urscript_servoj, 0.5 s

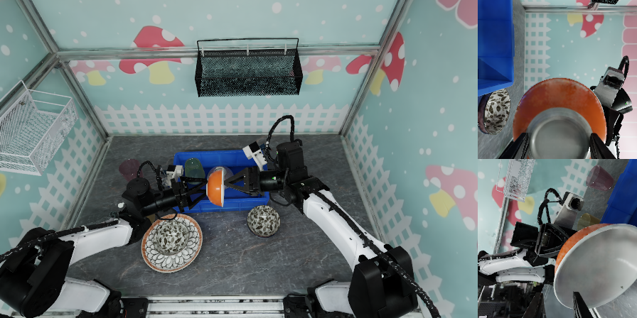R joints 20 76 58 -11 -61 41, 274 -49 287, 10 97 -24, 36 -26 -90, 27. L joints -26 82 32 49 42 -89, 298 36 230, 38 -92 -3, 0 -3 100, 51. Camera -127 -69 884, 64 0 -77, -1 -100 0
servoj([0.3415, 1.3343, 1.0187, -0.1998, -1.0673, 0.7167]) # right
rq_move(180) # right
servoj([-0.4562, 1.4304, 0.5533, 0.8591, 0.7277, -1.5467]) # left
rq_move(115) # left

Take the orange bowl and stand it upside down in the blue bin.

servoj([0.2017, 1.3704, 1.1650, -0.7846, -0.9960, 0.3256]) # right
rq_move(179) # right
servoj([-0.3524, 1.4175, 0.8803, 0.0317, 0.8177, -0.9147]) # left
rq_move(228) # left
